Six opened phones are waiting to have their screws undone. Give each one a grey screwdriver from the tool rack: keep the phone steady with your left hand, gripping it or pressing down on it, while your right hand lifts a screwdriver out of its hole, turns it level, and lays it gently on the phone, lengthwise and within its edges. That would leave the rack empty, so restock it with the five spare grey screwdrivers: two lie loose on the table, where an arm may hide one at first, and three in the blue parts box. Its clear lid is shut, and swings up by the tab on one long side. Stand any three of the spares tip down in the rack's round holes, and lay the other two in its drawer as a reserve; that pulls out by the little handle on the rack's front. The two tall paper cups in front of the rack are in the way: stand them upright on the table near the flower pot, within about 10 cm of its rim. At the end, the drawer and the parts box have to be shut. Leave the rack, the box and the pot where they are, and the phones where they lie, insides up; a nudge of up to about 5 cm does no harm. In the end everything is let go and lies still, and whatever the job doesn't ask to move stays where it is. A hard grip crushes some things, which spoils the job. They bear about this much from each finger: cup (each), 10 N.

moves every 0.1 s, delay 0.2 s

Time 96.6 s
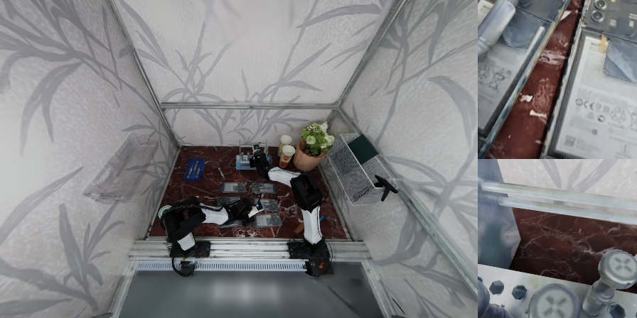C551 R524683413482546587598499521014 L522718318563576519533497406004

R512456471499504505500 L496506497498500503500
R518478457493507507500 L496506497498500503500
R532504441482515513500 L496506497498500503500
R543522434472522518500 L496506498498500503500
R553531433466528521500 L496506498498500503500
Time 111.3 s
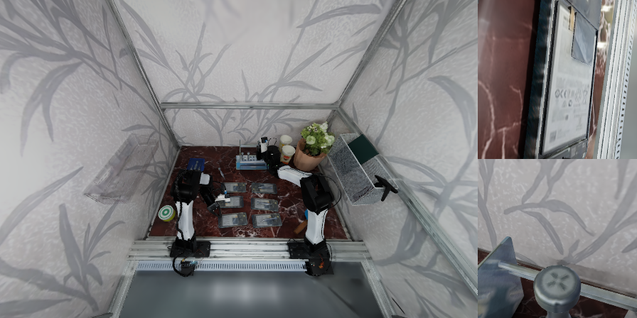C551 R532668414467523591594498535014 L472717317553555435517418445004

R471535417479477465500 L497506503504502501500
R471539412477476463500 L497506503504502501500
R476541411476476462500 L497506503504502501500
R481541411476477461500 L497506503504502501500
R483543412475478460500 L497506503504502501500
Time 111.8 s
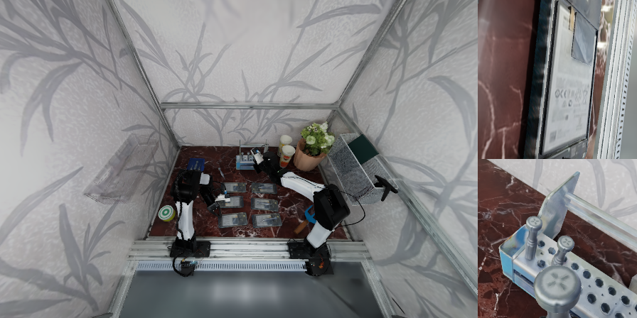C551 R520677386459554574576476560014 L472717317553555435517418445004

R485541415476478459500 L497506503504502501500
R487536416477478459500 L497506503504502501500
R490540416476479458500 L497506503504502501500
R495539414476479456500 L497506503504502501500
R498534414477479456500 L497506503504502501500
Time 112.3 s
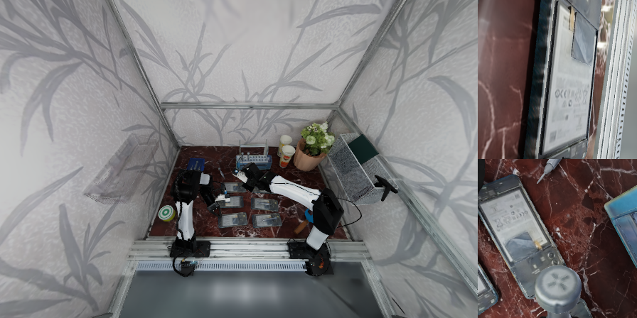C551 R504689355469585543539469587014 L472717317553555435517418445004

R499528416479478457500 L497506503504502501500
R501525418480479458500 L497506503504502501500
R505522429482482462500 L497506503504502501500
R508518439485484466500 L497506503504502501500
R514518454487489471500 L497506503504502501500
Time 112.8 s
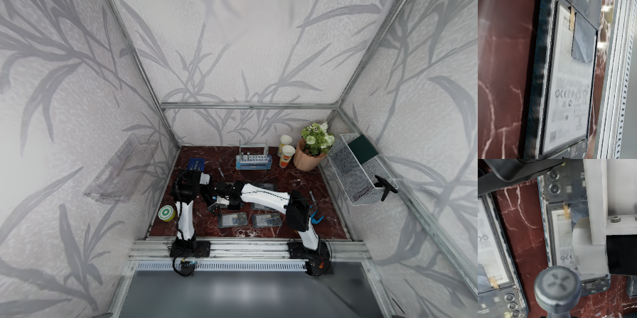C551 R488702324500598517496483598014 L472717317553555435517418445004

R515519464489491475500 L497506503504502501500
R520521477491495479500 L497506503504502501500
R521522484493497482500 L497506503504502501500
R522513488495499485500 L497506503504502501500
R520503490496499489500 L497506503504502501500
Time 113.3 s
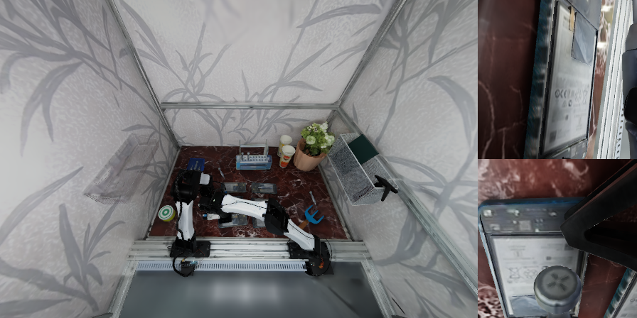C551 R485712316516598511485492598014 L472717317553555435517418445004

R519496491496499491500 L497506503504502501500
R519494491497499491500 L497506503504502501500
R519494491497500491500 L497506503504502501500
R519494491497500491500 L497506503504502501500
R516499492497500492500 L497506503504502501500
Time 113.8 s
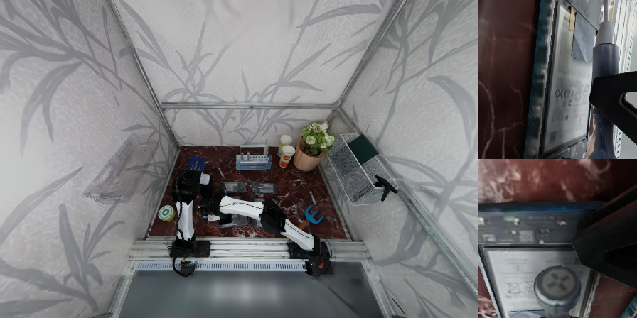C551 R485713316518598510484493599014 L472717317553555435517418445004

R512504493498500494500 L497506503504502501500
R509509495498500496500 L497506503504502501500
R509513495498500496500 L497506503504502501500
R509515496498500496500 L497506503504502501500
R509513496499500496500 L497506503504502501500
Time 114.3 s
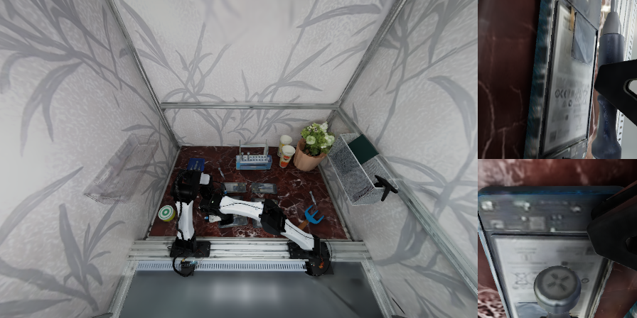C551 R488715315522597508484495599014 L472717317553555435517418445004

R507509497499500496500 L497506503504502501500
R508507497499500496500 L497506503504502501500
R507505497499500496500 L497506503504502501500
R507505497499500496500 L497506503504502501500
R507505497499500496500 L497506503504502501500
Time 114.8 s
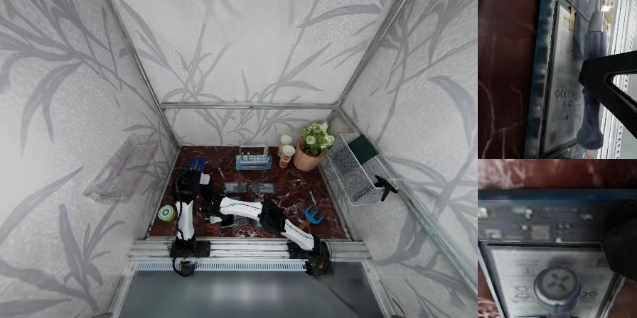C551 R488716314522597508484495599014 L472717317553555435517418445004

R507505497499500496500 L497506503504502501500
R507505497499500496500 L497506503504502501500
R507504497499500497500 L497506503504502501500
R506502498499500497500 L497506503504502501500
R505501498 L497506503504502501500
R504500499 L497506503504502501500
R502500499 L497506503504502501500
L497506503504502501500
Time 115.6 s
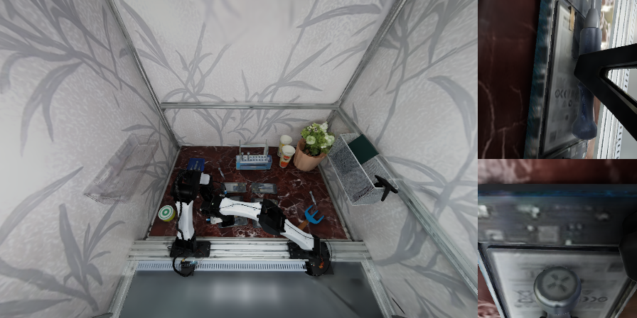C551 R489717314524597507484497599014 L472717317553555435517418445004

L497506503504502501500
L497506503504502501500
L497506503504502501500
L497506503504502501500
R500500500500500500514 L497506503504502501500
R500500500500500500512 L497506503504502501500
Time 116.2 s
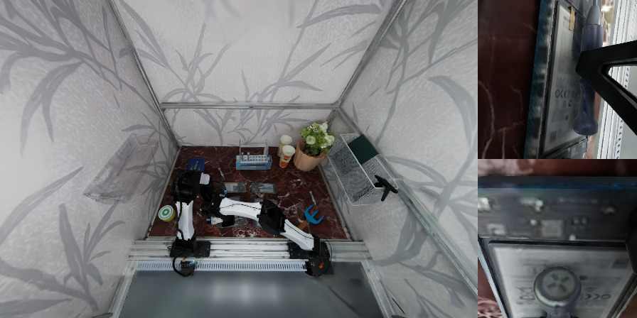C551 R490717314525597507484497599014 L472717317553555435517418445004

R500500500500500500508 L497506503504502501500
L497506503504502501500
L497506503504502501500
L497506503504502501500
R499485501500500502500 L497506503504502501500
R497470501501500503500 L497506503504502501500
R495458502502500505500 L497506503504502501500
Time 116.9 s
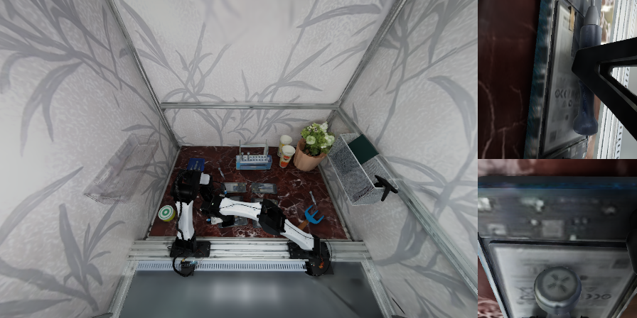C551 R490717313525596507484497599025 L472717317553555435517418445004

R492449504503500507500 L497506503504502501500
R496457506504502509500 L498491506505502501500
R500463508505504510500 L498476509507502501500
R503469515508506515500 L498461511505499502500
R500471521511509521500 L499446513502496503500
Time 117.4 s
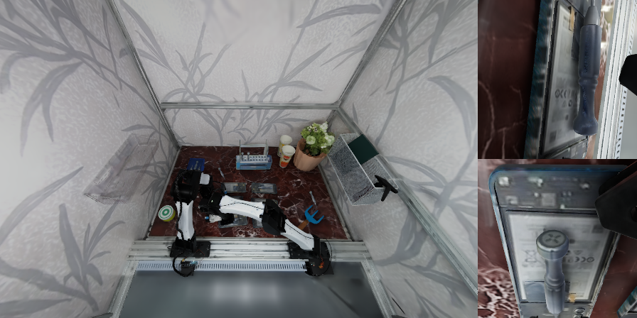C551 R490708313523597508484496599025 L471717317551556435517419444004

R501472532515512528500 L499450526490482508500
R500470543519516534500 L496460538479471512500
R505468550522518538500 L494471550474462514500
R505466553524520541500 L495477555471458513500
R504465555525520542500 L498485544475464509500
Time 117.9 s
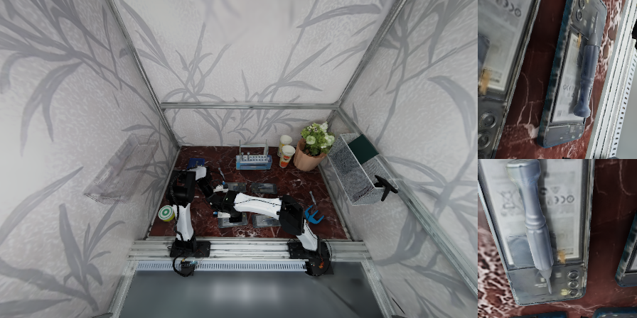C551 R501705319507599516499484599025 L468708333555564445536423447004

R501463557526519542500 L501490536480471505500
R496459565527520544500 L504499516484481501500
R495455570529521546500 L506505505487488499500
R494450579531523549500 L507500500491492497500
R495444584533524551500 L507493500494494496500
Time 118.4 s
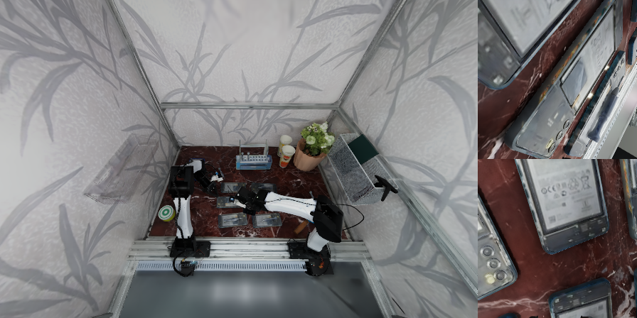C551 R513702335478590538531469590025 L465712346562562452557422474004

R494445589533525552500 L507488500495494496500
R495445591534525552500 L507486499495495496500
R494442593535525552500 L507486499495495496500
R496441593535525551500 L506486499495495496500
R497439590534524549505 L505487498495496496500
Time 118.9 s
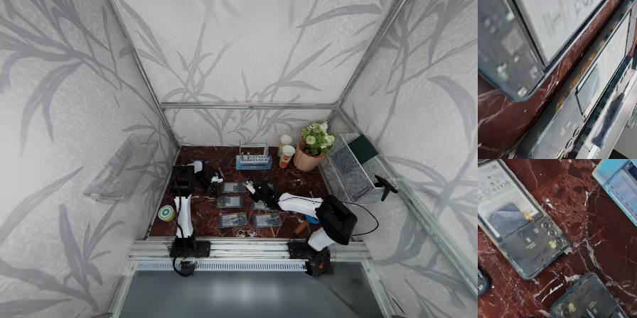C551 R518700362462561570570470565025 L466714347563561452558422476004

R499435586534523547505 L504489498496497497500
R498435575531520541500 L502491499498498498500
R499437563528517535500 L500494500
R502445544523513527500 L499497501
R504455532518510520500 L499498501
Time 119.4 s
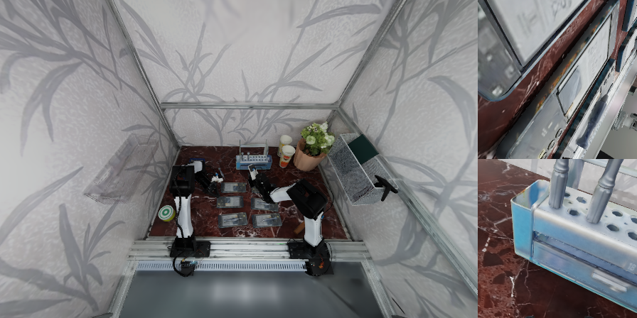C551 R517698392466527590592490538030 L467711346567556452556419482004

R505460521515508515500 L500498501
R505462515513506512500 L500499501
R505462512512505511500
R504463511511504510500
R504464511511504510500
